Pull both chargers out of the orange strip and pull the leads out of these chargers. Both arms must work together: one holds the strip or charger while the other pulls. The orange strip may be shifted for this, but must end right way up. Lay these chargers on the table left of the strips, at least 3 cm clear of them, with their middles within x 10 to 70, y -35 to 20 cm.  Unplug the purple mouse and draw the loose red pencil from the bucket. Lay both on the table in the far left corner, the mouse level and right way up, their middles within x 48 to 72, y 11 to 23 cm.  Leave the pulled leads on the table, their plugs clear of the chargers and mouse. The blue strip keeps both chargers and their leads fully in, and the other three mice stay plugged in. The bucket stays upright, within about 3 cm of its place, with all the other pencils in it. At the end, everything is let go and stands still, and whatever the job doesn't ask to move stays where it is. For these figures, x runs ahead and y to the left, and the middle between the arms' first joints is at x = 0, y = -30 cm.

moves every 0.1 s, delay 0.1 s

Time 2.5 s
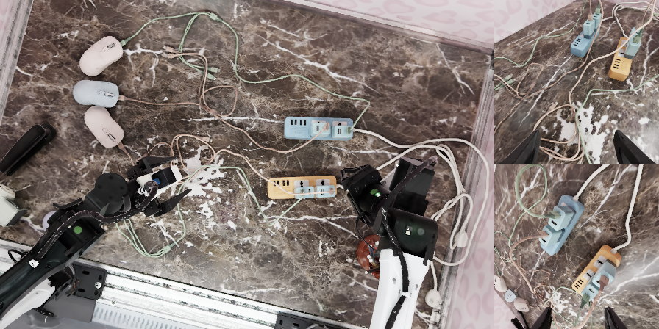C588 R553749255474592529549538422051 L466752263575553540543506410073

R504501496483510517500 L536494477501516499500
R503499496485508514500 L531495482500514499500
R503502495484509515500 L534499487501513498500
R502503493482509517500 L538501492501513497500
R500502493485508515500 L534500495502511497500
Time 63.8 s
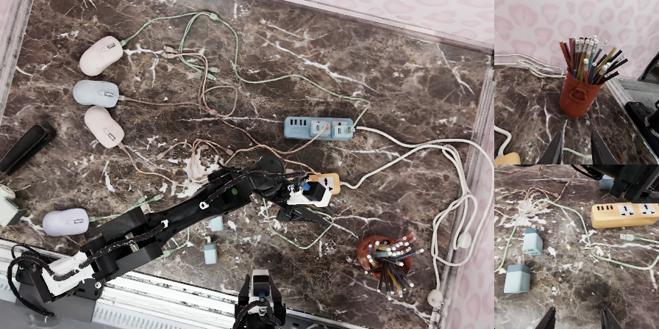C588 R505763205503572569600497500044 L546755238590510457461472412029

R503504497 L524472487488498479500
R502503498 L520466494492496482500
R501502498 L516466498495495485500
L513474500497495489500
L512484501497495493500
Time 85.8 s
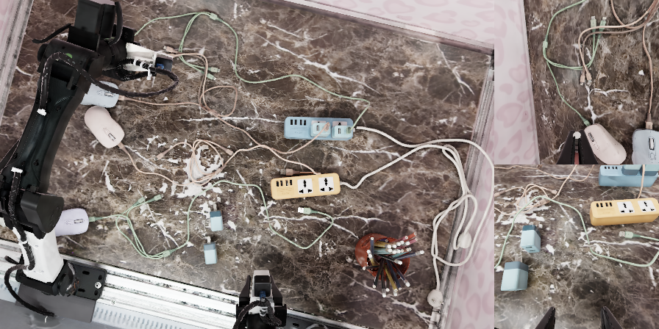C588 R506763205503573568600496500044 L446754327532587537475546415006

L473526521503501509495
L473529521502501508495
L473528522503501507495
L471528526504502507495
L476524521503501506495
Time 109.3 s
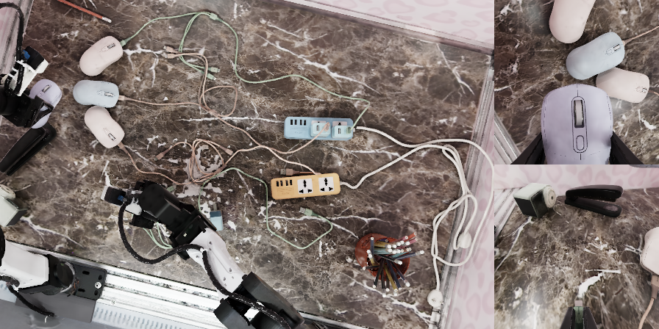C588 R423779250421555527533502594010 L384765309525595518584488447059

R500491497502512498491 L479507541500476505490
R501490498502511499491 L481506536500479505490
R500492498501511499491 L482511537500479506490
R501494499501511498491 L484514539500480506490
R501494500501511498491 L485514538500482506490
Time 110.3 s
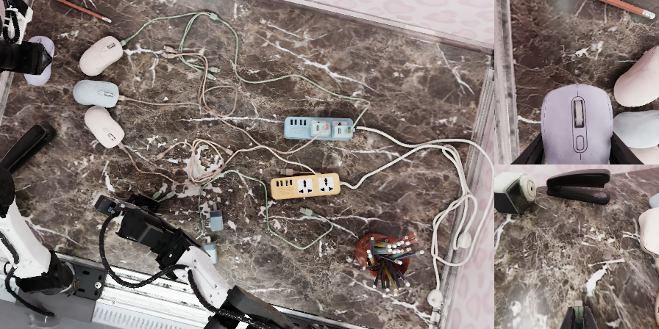C588 R421782247433560543553499585010 L376778335514597520598490483059

R501505502499507497491 L490518522503492505490
R500505502499506497491 L490518524504493505490
R500504501500506497491 L491519523503494505490
R501503501500505498491 L491517520503495505490
R501502501500504498491 L491513518504496505490
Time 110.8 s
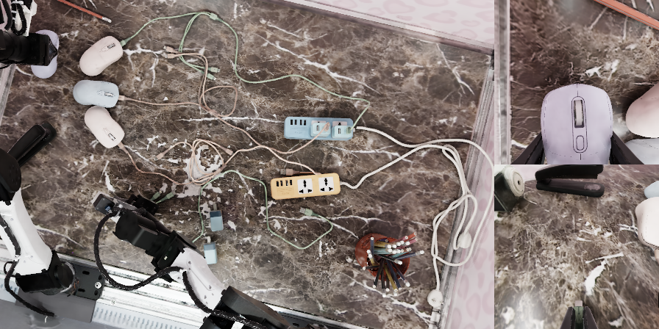C588 R421784247437563546558498581010 L375785339512597520599490489059

R501501502500503499491 L491511515504496505490
R501501502500503498491 L490510514504497505490
R500501501500503498491 L491511514503497505490
R500500500500503499491 L491513514503497505490
R500500500 L491513514503497505490
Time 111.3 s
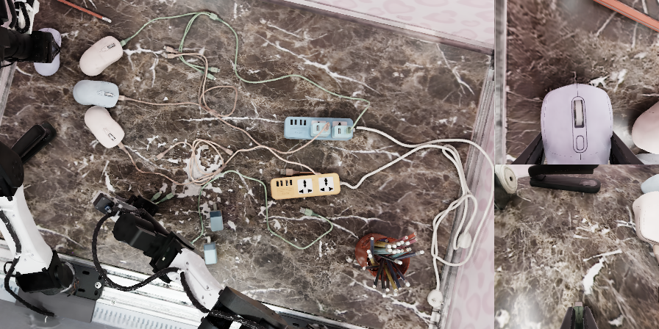C588 R421785247439564548560498580010 L375787341512597520599490490059

L491510511503498505490
L491506511504498505490
L490504511504498505490
L490504510504498505490
L491504509503498505490
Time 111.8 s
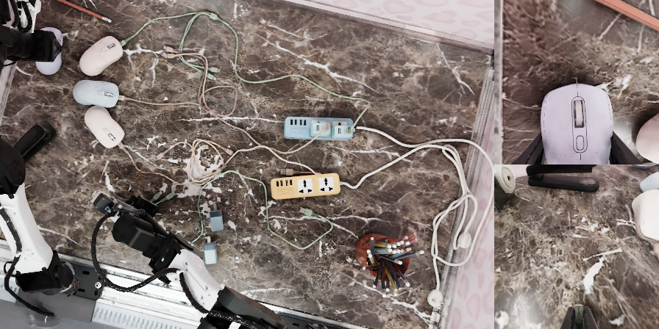C588 R421786247440564549561498579010 L375789342511597521599491490059

L491504509503498505490
L492504507502498504490
L494504505502499502490
L497502503
L498502501
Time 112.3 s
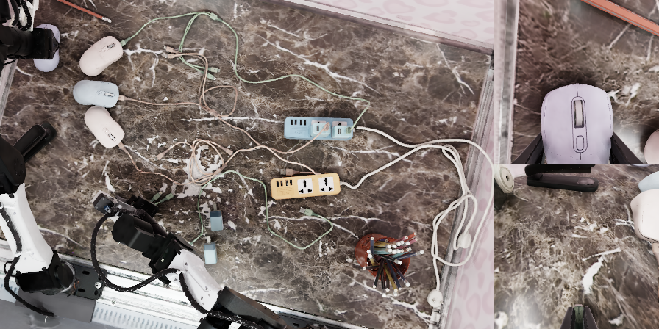C588 R421786247441564549562497579010 L373789344507597523599495492059

L499502499
L500502498
L500502497
L501501498
L501501498
L501501498
L501501498
L501501498
L501501498
R500499500500500499515 L501501498499500500516
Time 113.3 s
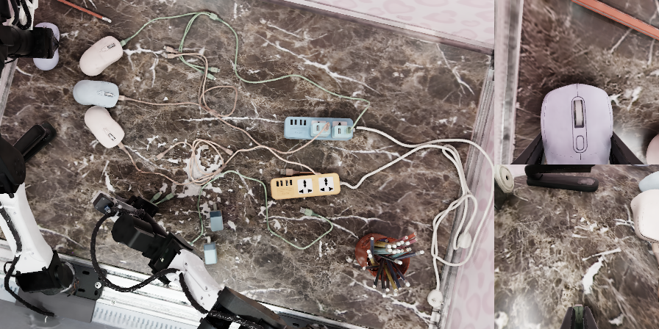C588 R421786247441564549562497579010 L373789344507597524600495492059

R499499500500500499515 L501501498499500500516
R500499500500500500512 L501501498499500500515
L500501498
L500501498
L500501498
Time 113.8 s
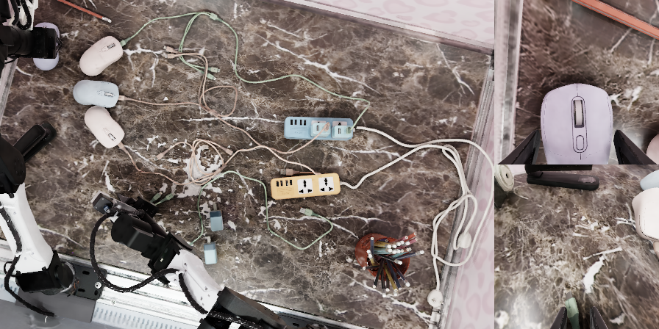C588 R421786247441565549562497579023 L373789344507597524600495492073

R501495500 L500496497
R502491499 L499491497
R506480496 L498478495
R509470494 L497465493
R512455491 L499448488506502502500
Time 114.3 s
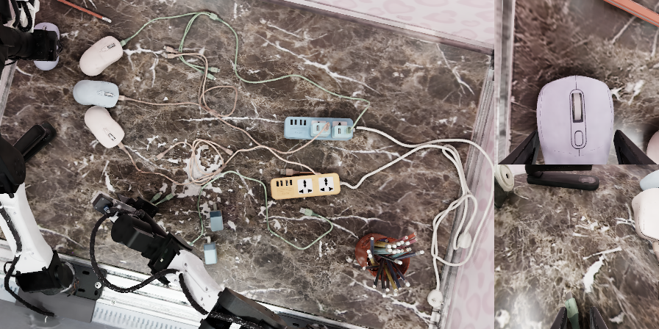C588 R422783246441565548562497579023 L373791341508598519599494492073

R514448490 L499430485512503504500
R515449489 L501417481518505506500
R514471490 L499430495519505506500
R514477490498501496500 L500437496521506508500
R512485491497501495500 L500455499518505507500
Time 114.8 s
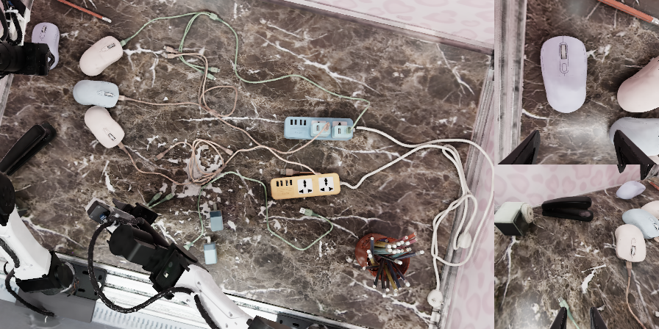C588 R424764244439561550562497579023 L375772332506596526599497489073

R511483493498501496500 L500463494515505507500
R506481497 L500465505514504506500
R503483500 L499469511513503505500
R502487500 L498474512511502504500
R502490500 L498478509509501503500
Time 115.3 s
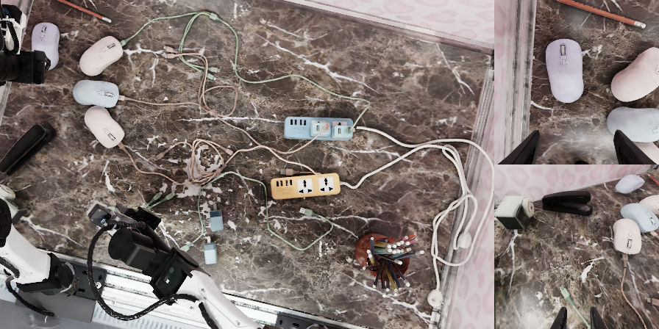C588 R427762242442565548562497579023 L376766329504594534599502485073

R501489500 L498479508508501503500
R500489501 L498478507508501503500
R499491501 L499479507507501503500
R499495501 L499485505505501502500
L500493503
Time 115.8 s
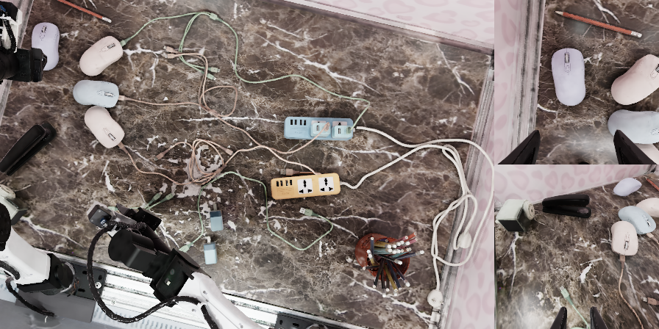C588 R427759242441564549562497578023 L375760330502592540599505485073

L500499502
hold
hold
hold
hold
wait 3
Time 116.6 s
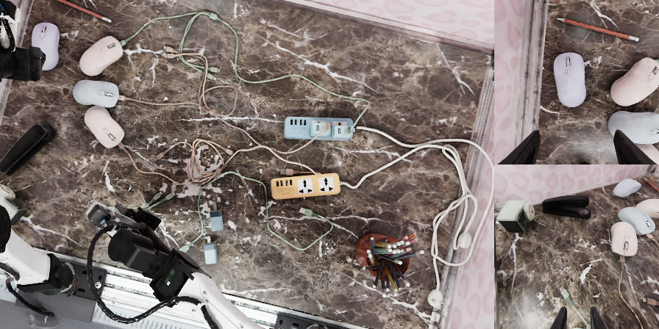C588 R427759242441564549562497578023 L375759331501591541599506485073

L500502500
L500503499
L500503499
L500504499
L500504499
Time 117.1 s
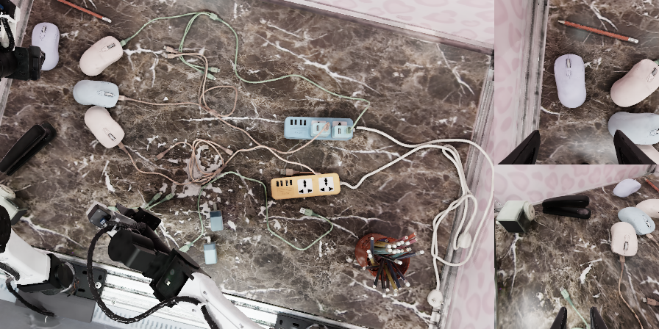C588 R427759242441564549562497578023 L375759331501591541599506485073

done
